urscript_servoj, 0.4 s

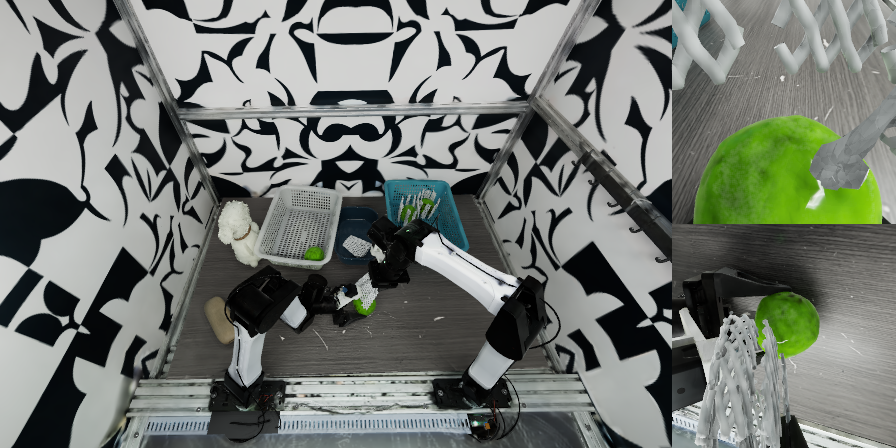R joints 40 99 91 -75 -12 33, 241 -58 166, -4 23 -97, 13 -96 -24, 2. L joints -35 115 31 58 43 19, 246 -16 25, 12 -93 -35, -99 -13 1, 67. Camera -127 63 907, 63 0 -78, -1 -100 0
servoj([0.6978, 1.7249, 1.5861, -1.3156, -0.2012, 0.5752]) # right
rq_move(251) # right
servoj([-0.6086, 2.0090, 0.5376, 1.0182, 0.7536, 0.3269]) # left
rq_move(70) # left

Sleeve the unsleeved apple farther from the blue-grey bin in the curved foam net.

rq_move(255) # right
servoj([-0.6084, 2.0142, 0.5382, 1.0218, 0.7544, 0.3257]) # left
rq_move(1) # left
